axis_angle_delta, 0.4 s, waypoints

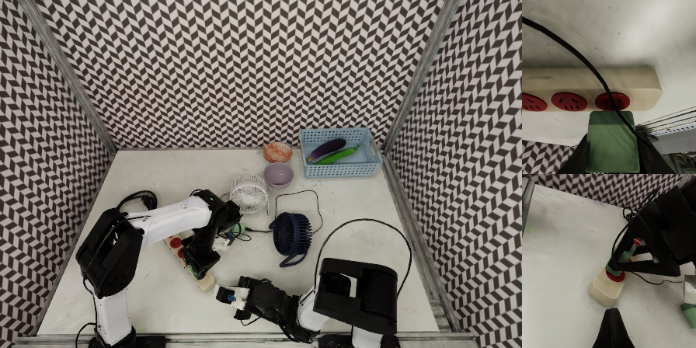R 141 56 73, 43 84 -33, 88 -31 36, 0. L 195 142 74, -28 31 -91, -74 -67 0, 40. Camera -115 -55 875, 64 1 -77, 0 -100 -1

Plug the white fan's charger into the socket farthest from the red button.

right position: 0.0 0.0 0.1; rotation: 0.82 0.19 0.53 0.2
left position: 0.1 -0.3 -1.4; rotation: 0.57 0.39 -0.72 0.6; gripper: 0.0
